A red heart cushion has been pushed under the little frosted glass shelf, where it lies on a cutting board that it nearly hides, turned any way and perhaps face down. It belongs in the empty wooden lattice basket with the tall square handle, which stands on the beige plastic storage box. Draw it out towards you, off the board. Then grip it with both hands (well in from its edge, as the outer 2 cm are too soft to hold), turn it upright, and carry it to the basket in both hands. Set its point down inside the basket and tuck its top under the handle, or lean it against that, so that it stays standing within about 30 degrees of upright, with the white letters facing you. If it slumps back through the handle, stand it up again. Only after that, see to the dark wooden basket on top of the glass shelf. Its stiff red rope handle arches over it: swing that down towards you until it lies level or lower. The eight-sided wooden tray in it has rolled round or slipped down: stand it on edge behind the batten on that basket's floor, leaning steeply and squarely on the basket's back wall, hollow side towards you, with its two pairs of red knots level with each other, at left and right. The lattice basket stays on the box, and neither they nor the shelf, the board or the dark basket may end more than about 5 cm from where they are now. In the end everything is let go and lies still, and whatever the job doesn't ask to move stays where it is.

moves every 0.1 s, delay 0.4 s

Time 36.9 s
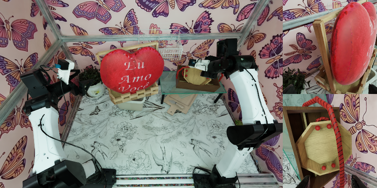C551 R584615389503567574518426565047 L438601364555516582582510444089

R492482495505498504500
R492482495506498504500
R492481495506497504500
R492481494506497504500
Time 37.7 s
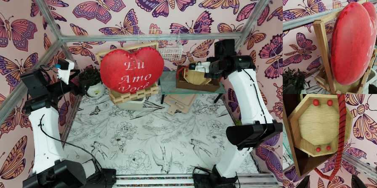C551 R591616388522565573504425566047 L438601365555516582582510444089

R482476496509495513500
R482475496509495514500
R481476496509495514500
R482478497508495514500
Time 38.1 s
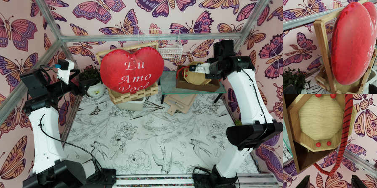C551 R593617388526565572501426567047 L438601365554516582582510444089

R483486499506495512500
R485496502502495510500
R487503503500496507500
R490505503499497505500
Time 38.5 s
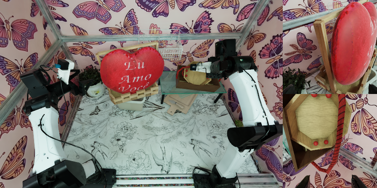C551 R592612386524561575503422562047 L438601365554516582582510444089

R494505502499497503500
R496504502
R498504502
R501504501
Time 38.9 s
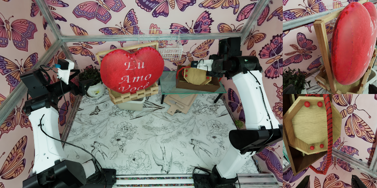C551 R589610386518560578507420560047 L438601365554516582582510444089

R501504501
R502504501
R502504501
R502503501
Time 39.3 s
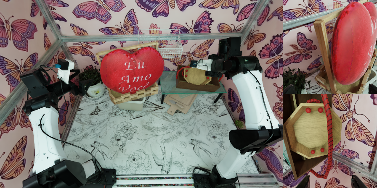C551 R588610387515560578508420560047 L438601365554516582582510444089

R502503501
R502502501
R501502501
R501502501
R501502501
